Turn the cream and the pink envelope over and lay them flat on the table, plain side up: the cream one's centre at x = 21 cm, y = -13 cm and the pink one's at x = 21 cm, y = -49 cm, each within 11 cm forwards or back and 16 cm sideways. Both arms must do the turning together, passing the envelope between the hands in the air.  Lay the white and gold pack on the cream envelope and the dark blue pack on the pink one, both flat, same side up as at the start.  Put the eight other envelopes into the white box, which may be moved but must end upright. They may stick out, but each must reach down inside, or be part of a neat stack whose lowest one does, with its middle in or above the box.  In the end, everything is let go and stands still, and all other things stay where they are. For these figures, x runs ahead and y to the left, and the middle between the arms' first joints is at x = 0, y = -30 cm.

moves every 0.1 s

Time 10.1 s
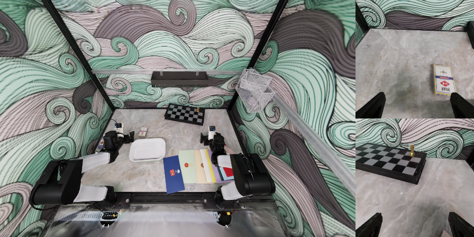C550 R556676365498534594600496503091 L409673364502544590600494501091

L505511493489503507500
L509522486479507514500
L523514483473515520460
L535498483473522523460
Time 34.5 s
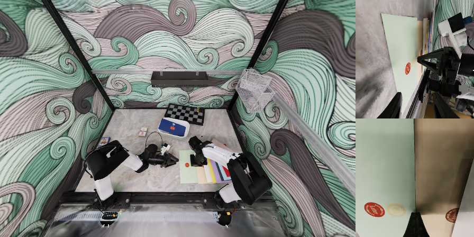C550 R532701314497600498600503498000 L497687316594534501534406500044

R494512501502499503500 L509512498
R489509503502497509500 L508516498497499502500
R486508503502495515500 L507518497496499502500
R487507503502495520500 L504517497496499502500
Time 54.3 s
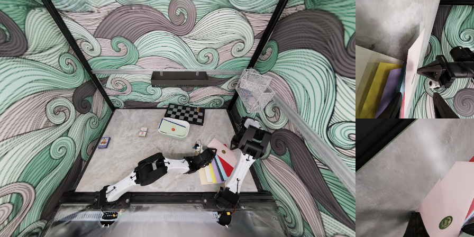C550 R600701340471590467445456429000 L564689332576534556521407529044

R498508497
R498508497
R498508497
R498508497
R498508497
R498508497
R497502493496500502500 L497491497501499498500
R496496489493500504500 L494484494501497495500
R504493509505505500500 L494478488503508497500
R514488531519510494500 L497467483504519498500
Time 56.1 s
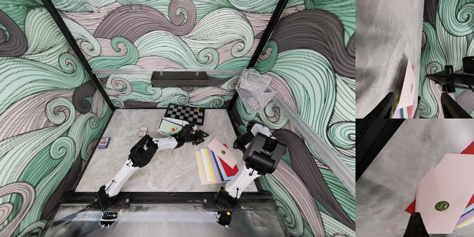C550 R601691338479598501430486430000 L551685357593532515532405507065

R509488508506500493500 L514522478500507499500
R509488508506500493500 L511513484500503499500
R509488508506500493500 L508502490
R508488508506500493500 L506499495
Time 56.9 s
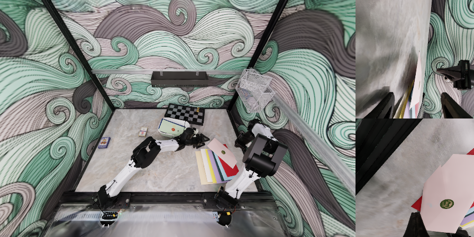C550 R603688340486599506430494429000 L553690353594533512533406506065

L504500496
L503501496
L502503498
L500503499
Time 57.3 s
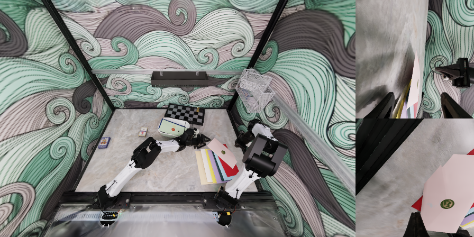C550 R603688340486599506430494429000 L555690352594532511531405505065

L499503500
hold
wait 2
R496495481499485500500
R493490463497469499500
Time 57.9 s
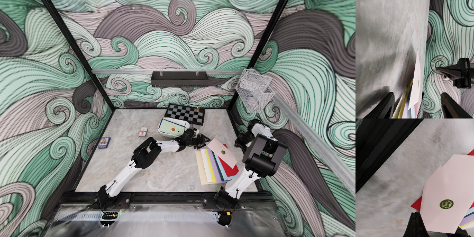C550 R602688339486599505434494425000 L555690352594532511531405506065

R490485447500453495500
R491480440504443491500
R497487450508437488500
R503496463510434486500
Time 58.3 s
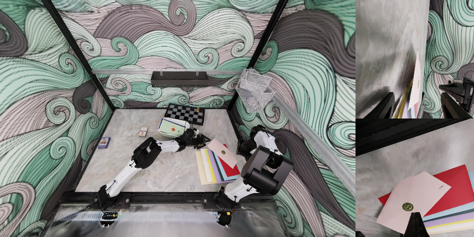C550 R599683322491600504477501403000 L555690352594532511531405506065

R508510477508432487500
R511518484506431487500
R517527494504435488500 L499502501499500501500
R522533502504439490500 L498504501498499502500
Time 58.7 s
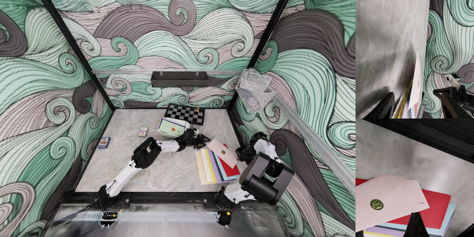C550 R601689316497600504537505407000 L555690352594532511531405506065

R521536506503453493500 L502509501497498503500
R518541507501466496500 L506513500497498504500
R510536503500479498500 L513514502496498505500
R505529500500488499500 L521512502497498504500
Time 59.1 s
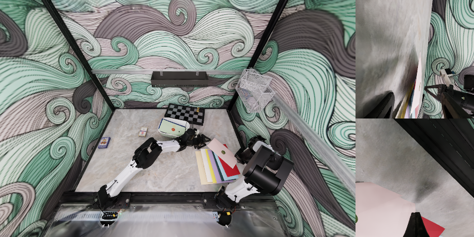C550 R605699317499600503564503424000 L556691353594533512532406507065

R503520499501493499500 L526512501496499504500
R501515498501496500500 L528512499496499505500
R499512496 L527509499497500504500
R497512494499498502500 L524506500498500503500
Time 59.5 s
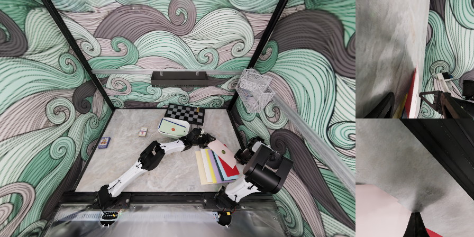C550 R605701317499600503567503426000 L566691354594532512532405507065

R494504489497498504500 L515507498498499503460
R491496484495498506500 L508507498497498503460
R490482478493498507500 L500501498497498503463
R489468474491498507500 L497492501498498502483
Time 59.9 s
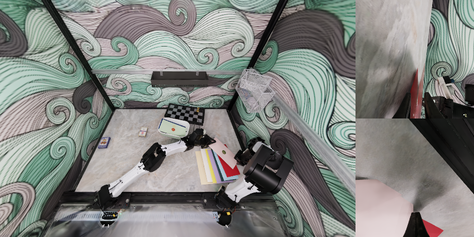C550 R603700314495600499567502426000 L569693353593534512533406509015

R494446479493498504500 L496488502499499501491
R498430484496498501500 L495485503
R503429491499499499500 L497479504500499500490
R504434494501499498500 L498474503501499499490
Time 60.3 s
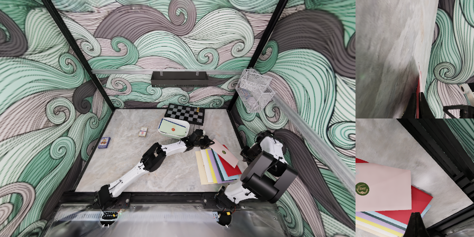C550 R606679313498600499567500426000 L568694353593535512534407511003

R502457494500499499500 L501462499501503494500
R500475495500499500500 L501459495500507491500
R496489495500501502500 L497451495501508488500
R496494498501503503500 L492436497502509486500
